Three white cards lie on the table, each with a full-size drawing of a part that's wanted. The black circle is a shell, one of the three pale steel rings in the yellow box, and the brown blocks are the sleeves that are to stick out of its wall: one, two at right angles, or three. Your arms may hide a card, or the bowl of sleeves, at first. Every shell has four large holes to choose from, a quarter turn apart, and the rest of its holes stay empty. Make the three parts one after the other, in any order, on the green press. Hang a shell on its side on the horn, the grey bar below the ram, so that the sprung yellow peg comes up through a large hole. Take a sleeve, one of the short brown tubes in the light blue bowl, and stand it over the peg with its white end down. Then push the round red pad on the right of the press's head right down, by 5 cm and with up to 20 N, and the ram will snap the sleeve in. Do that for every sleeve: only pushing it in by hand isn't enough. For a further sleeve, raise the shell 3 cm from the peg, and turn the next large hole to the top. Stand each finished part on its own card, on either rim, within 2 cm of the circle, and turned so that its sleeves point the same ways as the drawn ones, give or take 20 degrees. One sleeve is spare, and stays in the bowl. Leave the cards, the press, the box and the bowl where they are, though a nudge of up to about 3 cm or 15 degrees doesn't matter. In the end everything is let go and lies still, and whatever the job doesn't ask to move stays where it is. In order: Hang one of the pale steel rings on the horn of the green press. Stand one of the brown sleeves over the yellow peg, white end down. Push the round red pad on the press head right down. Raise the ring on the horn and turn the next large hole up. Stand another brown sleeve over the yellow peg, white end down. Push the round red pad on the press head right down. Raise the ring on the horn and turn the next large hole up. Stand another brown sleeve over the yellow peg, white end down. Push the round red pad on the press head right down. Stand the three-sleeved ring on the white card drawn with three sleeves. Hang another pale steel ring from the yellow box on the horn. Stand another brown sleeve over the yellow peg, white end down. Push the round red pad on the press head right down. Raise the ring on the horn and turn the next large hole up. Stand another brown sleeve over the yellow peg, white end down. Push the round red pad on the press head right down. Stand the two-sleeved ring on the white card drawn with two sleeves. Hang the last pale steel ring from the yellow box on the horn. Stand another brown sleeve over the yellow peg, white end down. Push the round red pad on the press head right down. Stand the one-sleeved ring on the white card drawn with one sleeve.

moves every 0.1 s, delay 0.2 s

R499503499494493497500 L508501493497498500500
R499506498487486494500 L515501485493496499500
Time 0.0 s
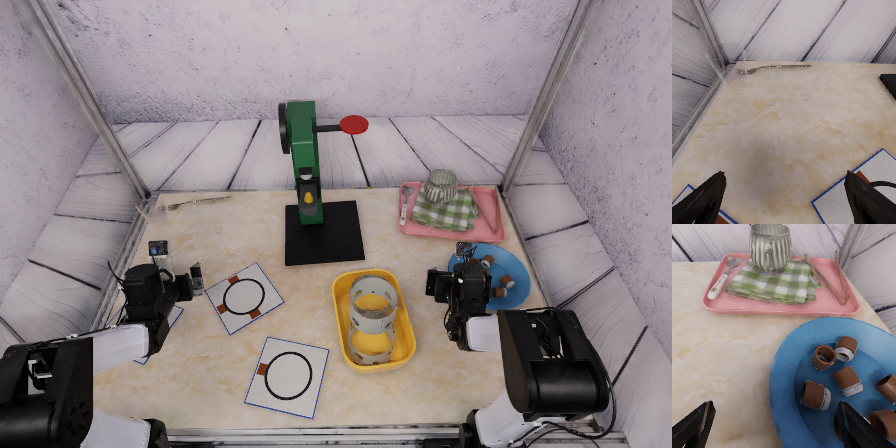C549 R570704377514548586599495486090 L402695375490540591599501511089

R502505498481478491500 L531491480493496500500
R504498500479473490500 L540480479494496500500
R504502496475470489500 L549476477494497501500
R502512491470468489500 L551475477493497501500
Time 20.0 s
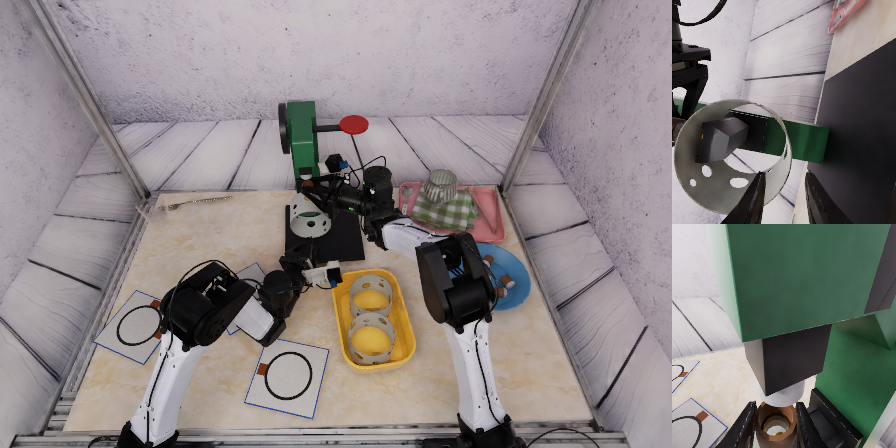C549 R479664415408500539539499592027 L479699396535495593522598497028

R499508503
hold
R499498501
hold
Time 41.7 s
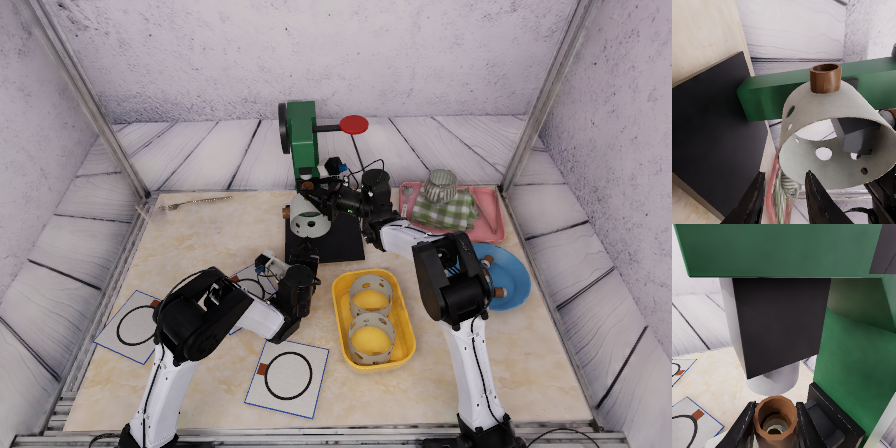C549 R478667416408500540540499592027 L479696395504507600513401506028

R500507500
R500506499
R500506500
R501506500
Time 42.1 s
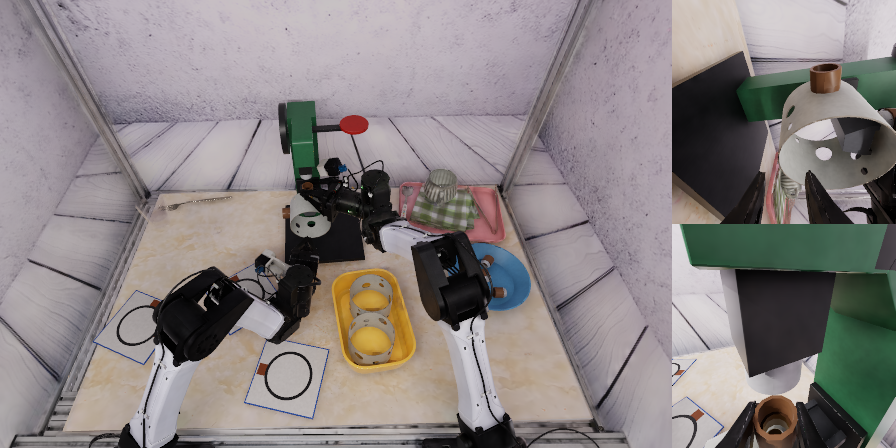C549 R478667416408500540540499592027 L479696395504507600513401506028

R500504500
hold
hold
hold
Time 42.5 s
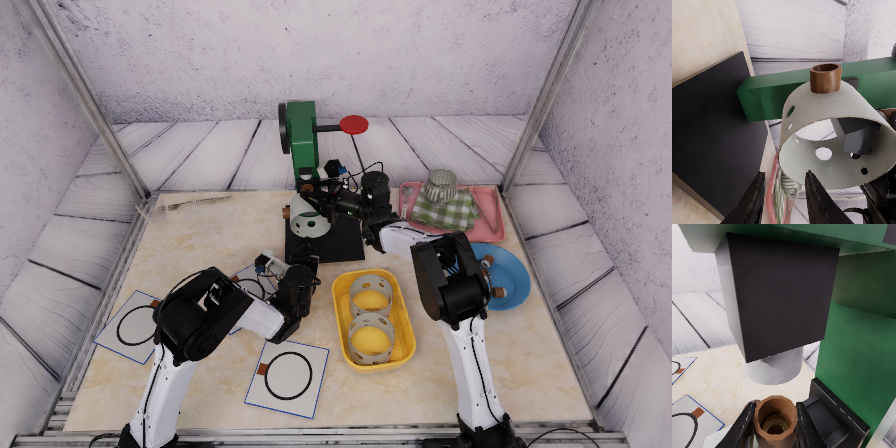C549 R478669416408501540540500592027 L479696395504507600513401506028

R500500500500500500522
R500500500500500500522
R500500500500500500517
hold
hold
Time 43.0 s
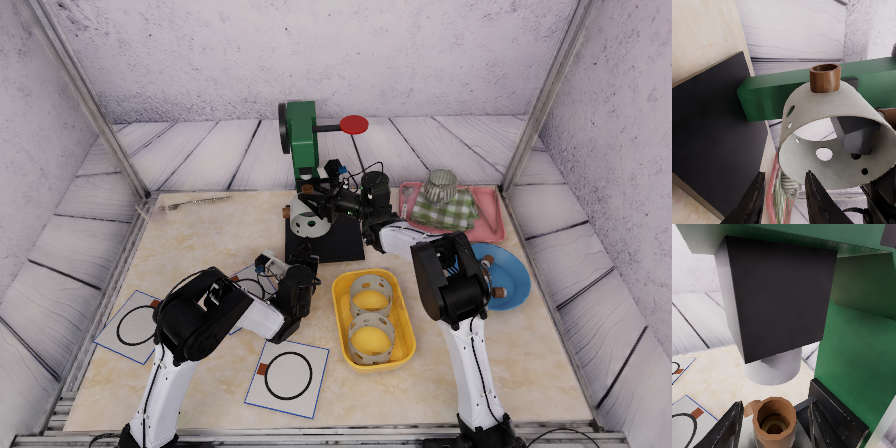C549 R478669416408501540540500592047 L479696395504507600513401506028

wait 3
R513484492502499501500 L494498495496500517500
R525468485505498502500 L489496491492499534500
R538462480504500501500 L484486487489499553510
R546453478504503501500 L481475485489499565510
R550442476502509500460 L483469489490499571506
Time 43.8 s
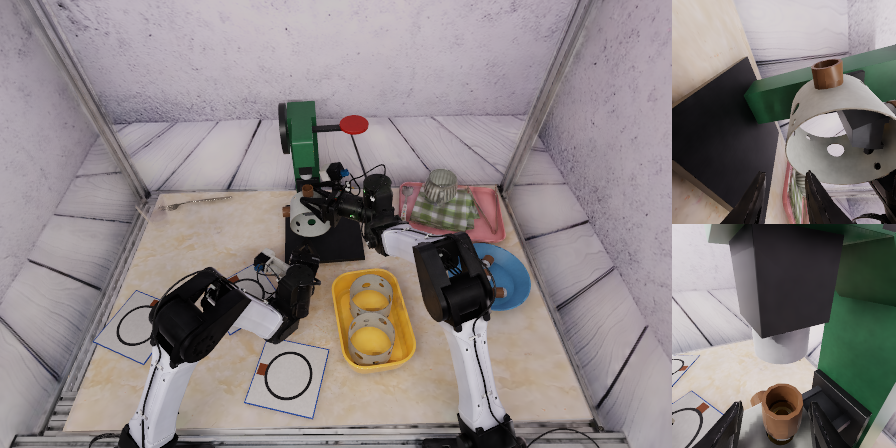C549 R481670414408502540540502592047 L478697394503512599530405510030

R548436474500513499460 L485471493490498574500
R542429474499516499479 L486479496489497574500
R538426478498518498500 L488479498489497573500
R531419487499519499500 L489487500489497565500
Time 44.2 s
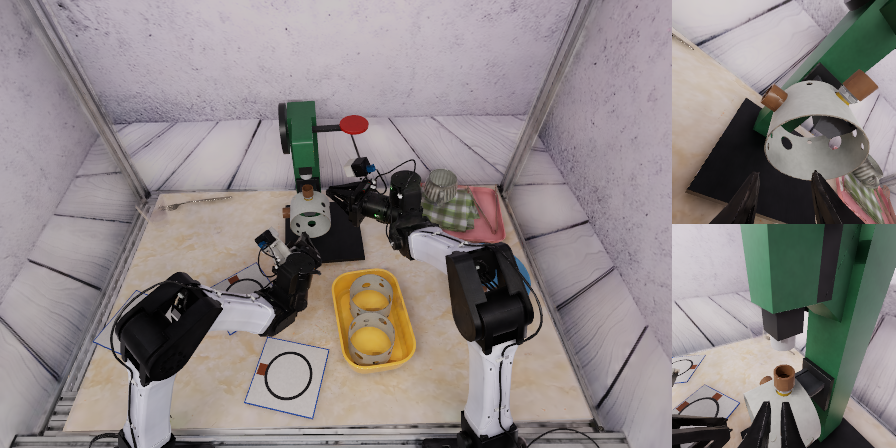C549 R495657405412504547547503588006 L475688391495515599580442513037

R526414494500520499500 L491494502490498558500
R518425517499519498500 L490496509494498539500
R513438532497518498500 L489499516497498524500
R511455544497515498500 L488501517498497513500
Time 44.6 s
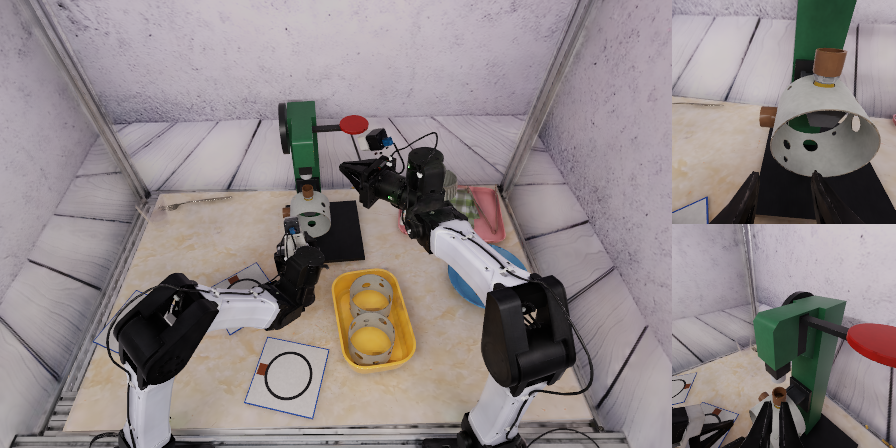C549 R503633401420505560561502580005 L473685391487516598599499514037

R511474553496512498500 L487500515500497507500
R512492555496508498500 L490499510500498503500
R514496553498505499500 L495499506
R516497543502502501500 L498499505
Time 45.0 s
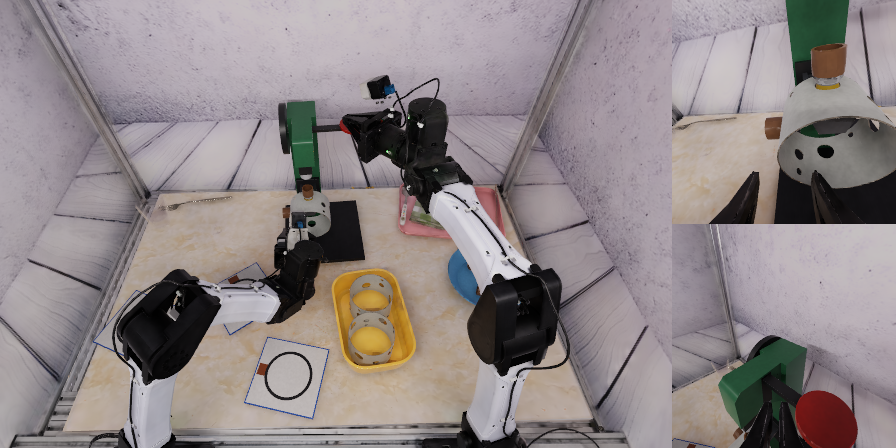C549 R504615414428504570570500572005 L471685395483515597598514515037

R514496533505499501500 L498499505
R506501510506491501500 L498499505
R499502493508484501500 L498500504
R496512481508472501500 L498500504
